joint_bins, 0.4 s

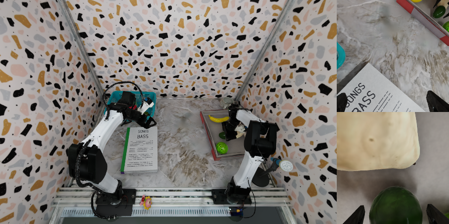R joints -9 113 81 -57 2 81, 364 -366 39, 2 -4 -100, -100 0 -2, 79. L joints -11 90 81 -51 33 22, 353 145 215, 31 -61 -73, -71 -66 25, 101. Camera -136 54 862, 65 -2 -76, 0 -100 2

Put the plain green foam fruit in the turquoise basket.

128 128 128 128 129 129 169 128 128 128 128 128 128 243
